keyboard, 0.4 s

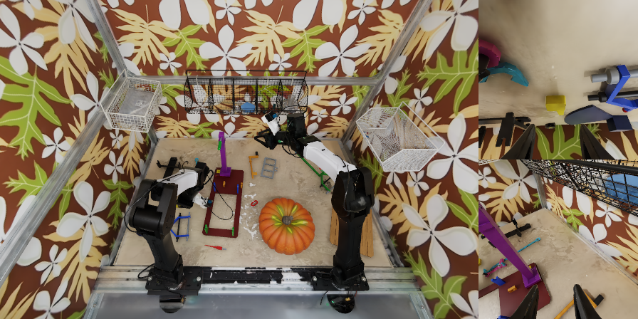R 90 637 644, -80 38 46, 54 14 83, 35. L -261 831 421, -51 86 4, -11 -2 -99, 45. Camera 881, 0 78 63, 100 0 0

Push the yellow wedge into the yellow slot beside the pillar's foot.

L> a8 f11 w1
